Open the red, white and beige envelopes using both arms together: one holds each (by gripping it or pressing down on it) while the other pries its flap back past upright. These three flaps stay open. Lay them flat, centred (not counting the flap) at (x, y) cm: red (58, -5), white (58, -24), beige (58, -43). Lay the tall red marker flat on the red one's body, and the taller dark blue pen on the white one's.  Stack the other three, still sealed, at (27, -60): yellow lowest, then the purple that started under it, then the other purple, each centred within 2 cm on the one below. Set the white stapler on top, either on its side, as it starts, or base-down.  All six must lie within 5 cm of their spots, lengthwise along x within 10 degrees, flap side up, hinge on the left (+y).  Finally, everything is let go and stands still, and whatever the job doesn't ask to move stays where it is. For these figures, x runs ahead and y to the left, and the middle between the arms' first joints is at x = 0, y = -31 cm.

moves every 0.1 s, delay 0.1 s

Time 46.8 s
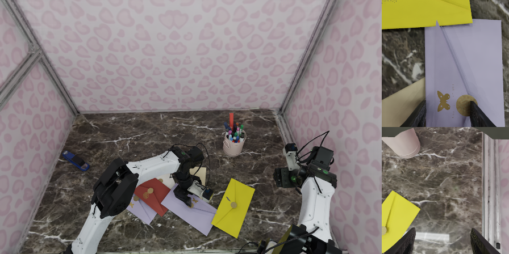C551 R588699341496587549600500508073 L504730332525590466444485419055

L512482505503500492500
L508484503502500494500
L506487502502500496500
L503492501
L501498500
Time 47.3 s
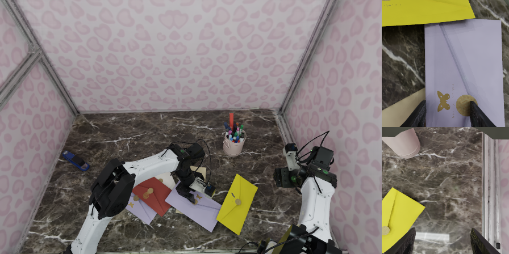C551 R588699341496587549600500508073 L507725334532589468443491418055

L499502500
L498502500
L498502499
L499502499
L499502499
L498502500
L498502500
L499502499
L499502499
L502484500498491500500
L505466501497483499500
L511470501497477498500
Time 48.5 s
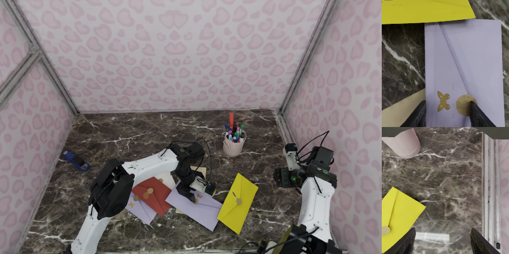C551 R588699341496587549600500508073 L508724335533589469446491416055

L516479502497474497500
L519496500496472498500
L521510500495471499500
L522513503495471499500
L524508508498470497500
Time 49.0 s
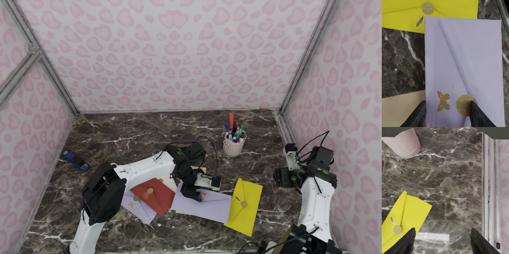C551 R588699341496587549600500508073 L512718334542587475471487405055

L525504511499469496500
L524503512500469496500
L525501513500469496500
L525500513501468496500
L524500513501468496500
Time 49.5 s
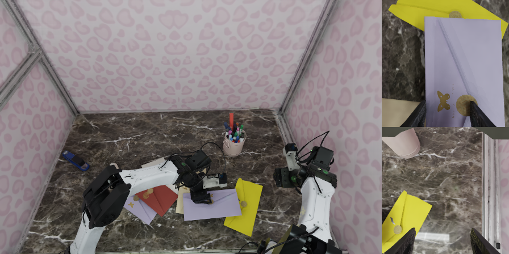C551 R588699341496587549600500508073 L519722334549586487508481402055

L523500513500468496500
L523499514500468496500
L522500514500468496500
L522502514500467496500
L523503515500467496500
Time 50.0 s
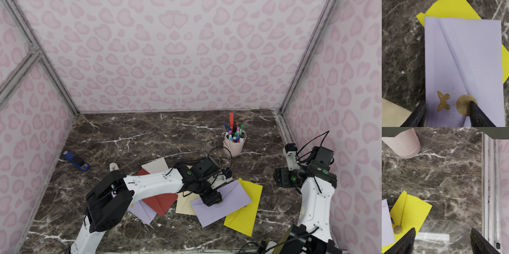C551 R588699341496587549600500508073 L526722335552585503541478412055

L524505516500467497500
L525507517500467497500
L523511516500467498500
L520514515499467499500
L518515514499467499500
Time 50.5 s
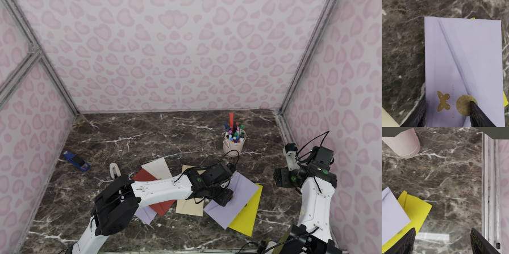C551 R588699341496587549600500508073 L534720336552584518568473432055

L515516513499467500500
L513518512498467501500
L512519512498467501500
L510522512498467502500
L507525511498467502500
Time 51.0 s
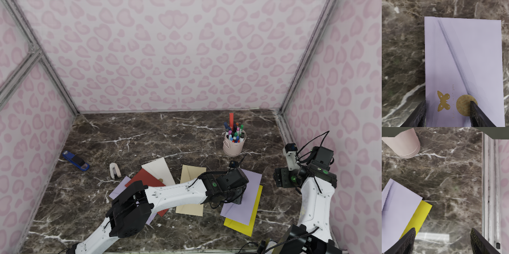C551 R588699341496587549600500508073 L543721338546583532586467461055

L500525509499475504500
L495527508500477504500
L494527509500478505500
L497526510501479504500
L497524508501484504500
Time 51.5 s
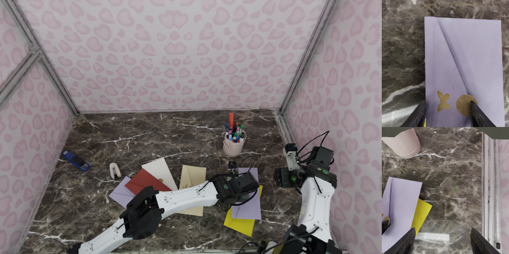C551 R588699341496587549600500508073 L546723339537584539593465488055

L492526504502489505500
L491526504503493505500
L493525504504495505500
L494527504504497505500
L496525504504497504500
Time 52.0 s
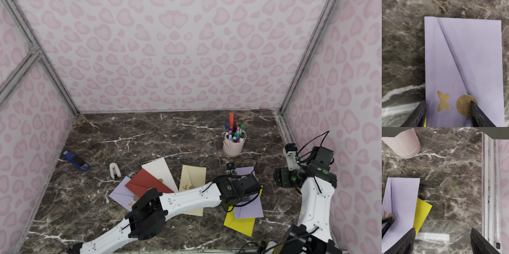C551 R588699341496587549600500508073 L546726340533585541594465498055

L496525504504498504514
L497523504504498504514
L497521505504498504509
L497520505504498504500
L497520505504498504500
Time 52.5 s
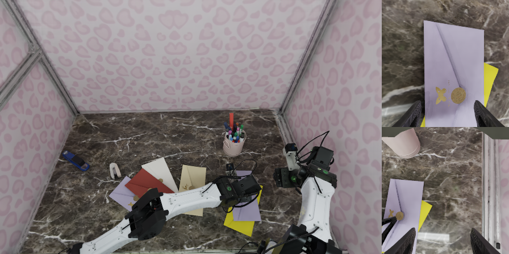C551 R588699341496587549600500508073 L545727339532585541594465498069

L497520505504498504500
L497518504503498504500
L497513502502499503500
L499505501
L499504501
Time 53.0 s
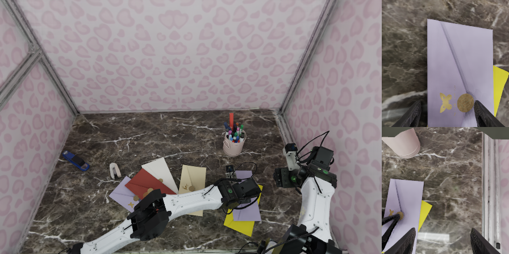C551 R588699341496587549600500508073 L545731340529585544595468498069

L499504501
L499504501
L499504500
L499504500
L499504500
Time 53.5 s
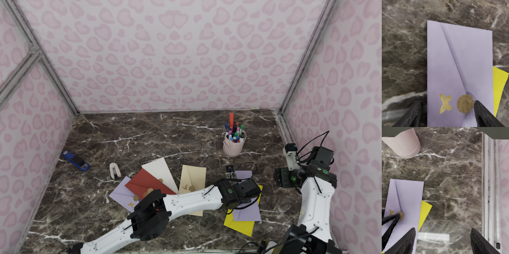C551 R588699341496587549600500508073 L545731341529584545595468498069

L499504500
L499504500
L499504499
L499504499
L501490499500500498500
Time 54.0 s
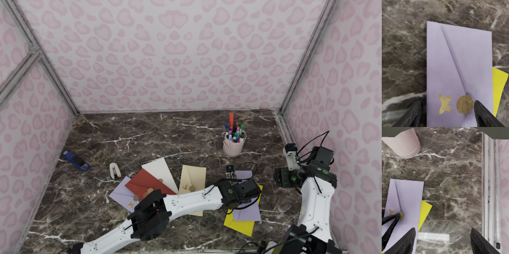C551 R588699341496587549600500508073 L545731341529584545595468498069

L503476500501500496500
L496464496503503497500
L489452492504505499500
L483442489505506500500
R491501499498500499500 L482431487507507500500
R481502498496501499500 L482422485508508498500
R483502498497501499500 L488430490508506496500
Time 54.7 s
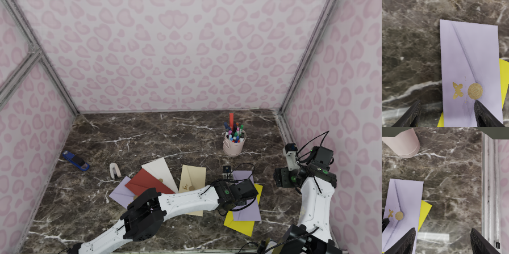C551 R587699341497587549600499508073 L539726337526586544596474494069

R479504495495503500500 L486432491508506497500
R486506493495504500500 L488445495508504497500
R479514493493505500500 L480446491508505500500
R475522492493505500500 L476440487508506500500
R471527492492506499500 L473432485509508500500
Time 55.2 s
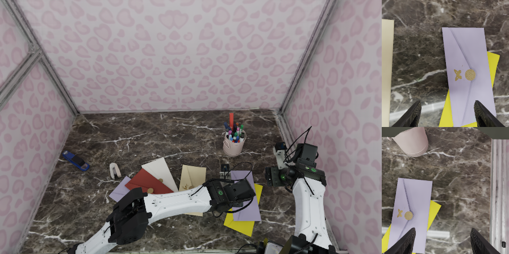C551 R579700341497589545600498509073 L533715333527585546596477487069

R483519495495506499500 L481436490509506497500
R484517498497507498500 L478452489509506497506
R480519500497507498500 L473473487509507499506
R475522499496506498500 L470484485509507501500
R473522499495507498504 L475484485510508499500
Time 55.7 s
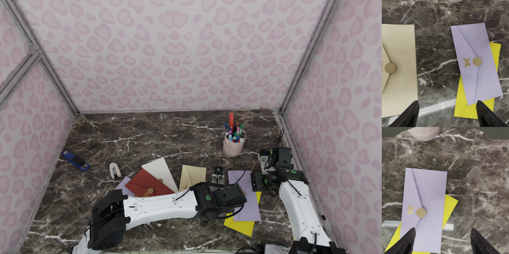C551 R567708338498593537600499509073 L522709327525584547596484478074

R474522499495509497500 L479482487511508495500
R476521499495508497500 L481480489511507494500
R476521498495509497500 L482482489511507494500
R478520499495509497500 L485483490511507493500
R477520498495508497500 L484485490511507494500
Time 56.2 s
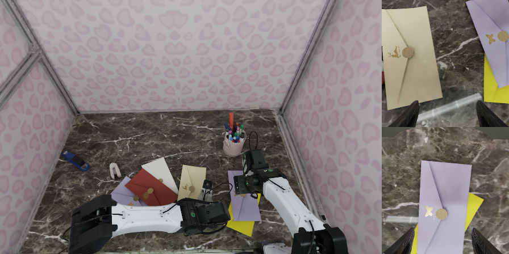C551 R554716337501595530600497507075 L510717320523584550594493468074

R486514499497508498500 L492480495509506493500
R496507501500507498500 L496477498509505492500
R502502502501506498500 L498476499508504492500
R503502502501504498500 L495478497508504493500
R502502501500502498500 L496478497507503493500
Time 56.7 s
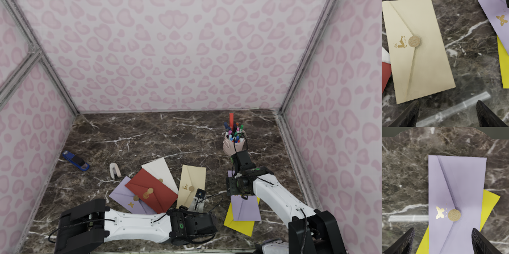C551 R549719337503596527600497502075 L503721316524582552592497462074

R502502501 L498478498507503493500
R501502500 L499477499507502493500
R501502500 L499476500506502493500
L499477499506502493500
L499477500506502493500
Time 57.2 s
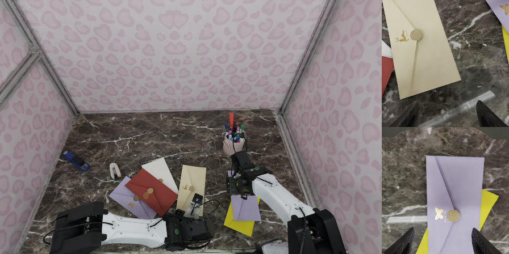C551 R549720337505596527600495500075 L500724314525581553591499458074

L500477500506502493500
L502475501505501493500
L504473502505501492500
L505473503504501492500
L505473503504501492500
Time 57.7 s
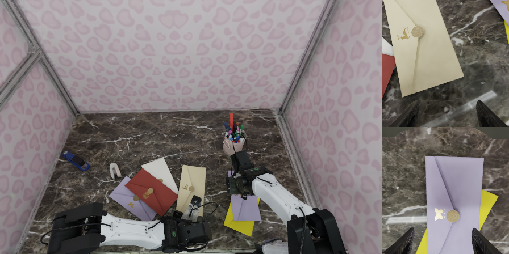C551 R549720337505596527600495500075 L498724313526580554590500457074

L504474502504501493500
L503475502504500493500
L503477502504500494500
L503483502503500495500
L502492501
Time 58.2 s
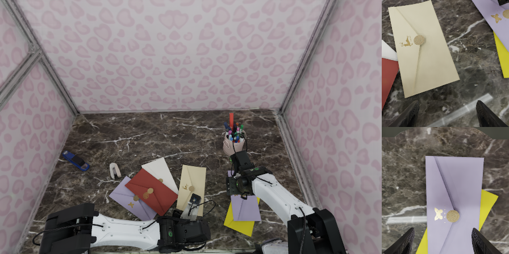C551 R549720337505596527600495500075 L499719314530577556590496457074

hold
hold
hold
R499513498
R498523496
R497529496
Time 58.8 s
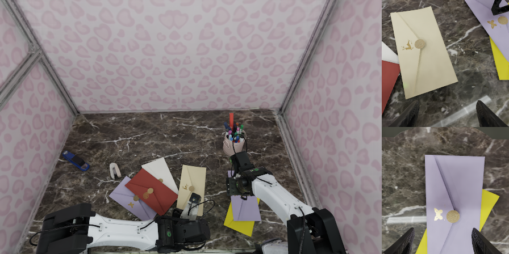C551 R549722336505596526600494500075 L500718314531576557590495457074

R495523500
R495516506504501501500
R496511508505501501500
R498508508504501501500
R499507507504501501500
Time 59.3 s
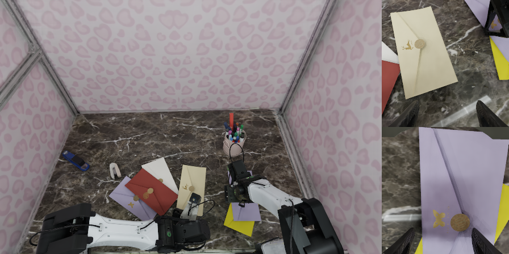C551 R549732334505597524600494501075 L500718314531576557590495457074

R499506506503501501500
R499506505
R500505503
R500508500
R500509498
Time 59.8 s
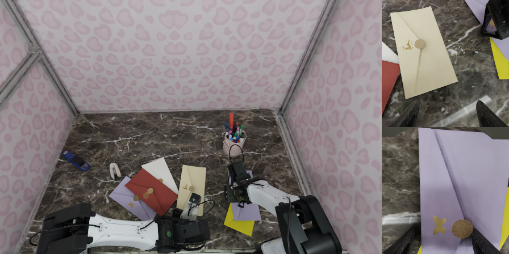C551 R549734335505596526600494501075 L500718314531576557590495457074

R500509497
R500509497
R500509497
R500509497
R500509496
R500509496
R500509496
R500509496
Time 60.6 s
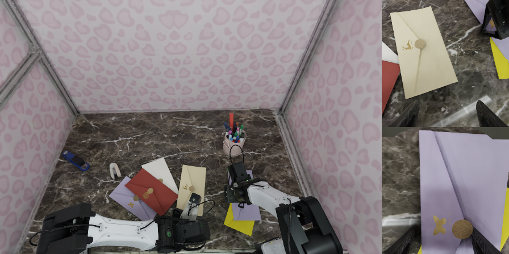C551 R549734335505596528600494501075 L500718314531576557590495457074

R500509496
R500509496
R500509496
R500509496
R500509496
R500506497
R501503497
R501503497499501500495
R500503497498501500495
R500503497498501500495
R499503497498500501495
R499503497498500501495
R499503496498500501495
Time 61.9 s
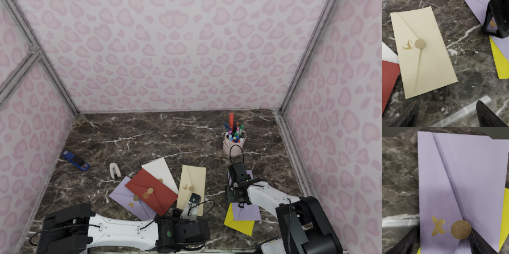C551 R549734335506596529600494501068 L500718314531576557590495457074

R499503496498500501495
R500503496498500501495
R500503496498500501495
R499503496498500501495
R499503496498500501495
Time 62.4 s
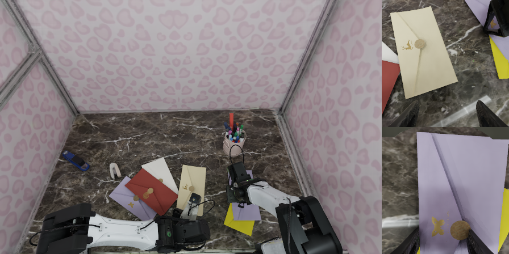C551 R549734335506596529600493500062 L500718314531576557590495457074

R499503496498500501495
R499503496498500501495
R500503496498500501495
R500503496498500501495
R500503496498500500495
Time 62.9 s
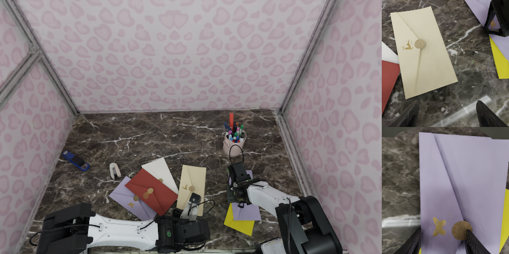C551 R549734336506596529600494501056 L500718314531576557590495457074

R500503496498500500495
R500503496498500500508
R501503496
R501494497
R501485497
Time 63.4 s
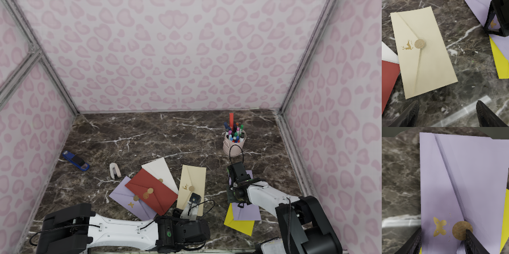C551 R549734336506596529600494501055 L500718314531576557590495457074

R500476498
R499468501
R499471505
R500477508504501500500
R501484507504501500500
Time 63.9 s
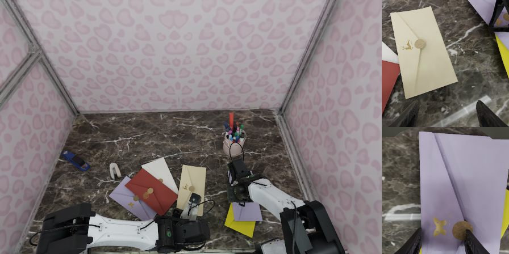C551 R548729333505597523600495502055 L500718314531576557590495457074

R501486508504501500500
R500485511506501500500
R499485512506501500500
R500486512506501500500
R501490509505501500500
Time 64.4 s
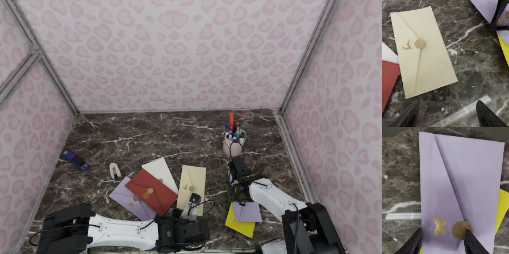C551 R548727333504597524600495502055 L500718314531576557590495457074

R502496504
R502499501
R502501501
hold
hold
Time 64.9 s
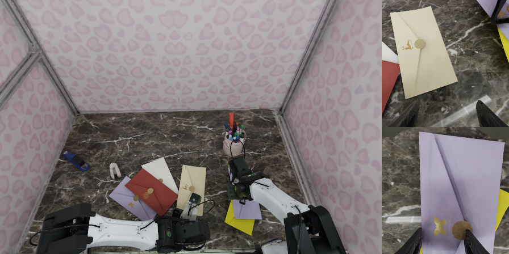C551 R548726335505596527600495501055 L500718314531576557590495457074

hold
hold
R512492503 L512501505
R524483505 L524501511
R531475507 L536500515
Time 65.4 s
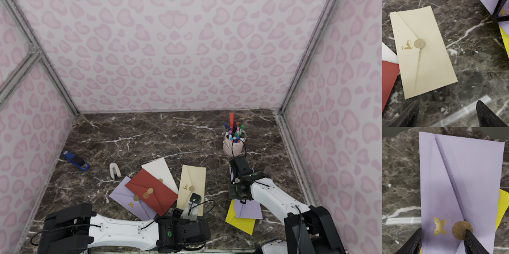C551 R551725336506596527600495498055 L501718314531576557590496456074

R532479509499497500500 L540497517
R533489507498495501500 L538496520
R534498504496494501500 L535497522
R534500505496493501500 L533499521
R532499509497492502500 L533500520
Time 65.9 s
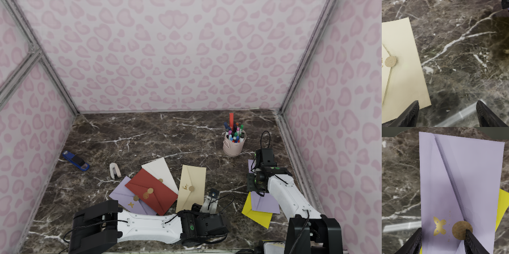C551 R567719340509595529599493491055 L516719318533576556590494456074

R532497511498492502500 L532500520
R532496512498492502500 L532501521
R531496511498492503500 L531501521500500503500
R527497510498492503500 L527502520500500503500
R518498507499492503500 L518502515500500504500
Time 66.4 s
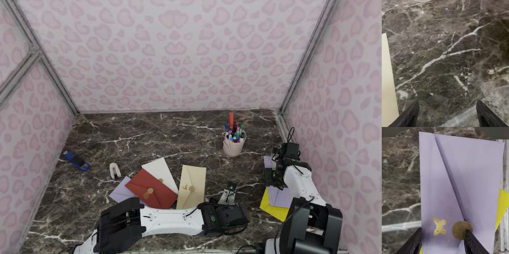C551 R586717344510596527599492490055 L534719325534575557589493456074

R504501504499492503500 L514502514499500504500
R495502502499493504500 L512502513499500503500
R492502502498494504500 L512502514
R493502502498495504500 L509503513
R493502502499496504500 L507503512500499503500
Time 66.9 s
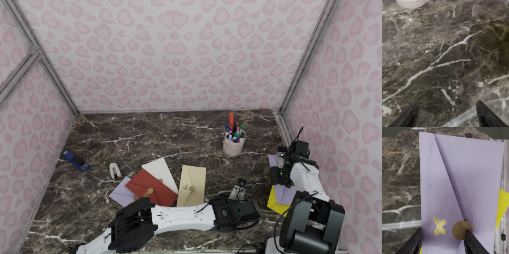C551 R590716345509596527600492494055 L542719328534576556589493455074

R493502501499496504500 L506502511
R494502501499497503500 L505502511
R496501500 L504502511
R498500501 L504502511
L502502511
